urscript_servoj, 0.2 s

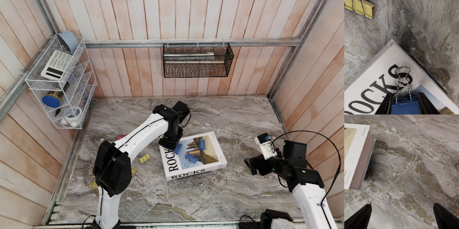R joints -12 47 38 -41 -21 -24, 248 -296 149, 65 23 -72, 33 -94 -1, 88. L joints -38 114 105 -72 -1 -98, 328 50 135, 12 -8 -99, 85 -50 14, 34. Camera -118 60 886, 64 -1 -77, -3 -100 -1
servoj([-0.2172, 0.8199, 0.6546, -0.7122, -0.3691, -0.4270]) # right
rq_move(1) # right
servoj([-0.6557, 1.9937, 1.8289, -1.2610, -0.0096, -1.7037]) # left
rq_move(157) # left

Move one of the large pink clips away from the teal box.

servoj([-0.6584, 1.9828, 1.8009, -1.2368, -0.0200, -1.7047]) # left
